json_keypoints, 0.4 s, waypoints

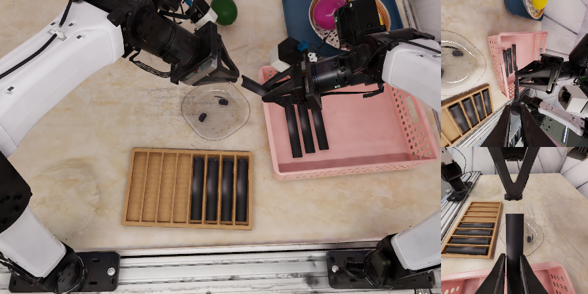R 323 -89 150, 0 86 -50, 100 -1 -1, 20. L 324 -8 207, -1 -74 -68, 2 -68 73, 11. Camera -5 16 710, 36 -2 -93, -1 -100 1
{"right": {"points": [323.3, -192.4, 210.8, 303.4, -88.7, 150.3, 343.3, -88.9, 150.0]}, "left": {"points": [325.2, 80.3, 288.1, 324.7, -18.4, 218.1, 324.0, 2.5, 195.4]}}

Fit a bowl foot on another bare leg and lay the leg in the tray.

{"right": {"points": [323.3, -192.4, 210.8, 313.3, -88.8, 150.3, 333.3, -88.9, 150.1]}, "left": {"points": [326.1, 77.3, 284.0, 325.6, -17.9, 210.3, 325.1, -4.4, 195.5]}}
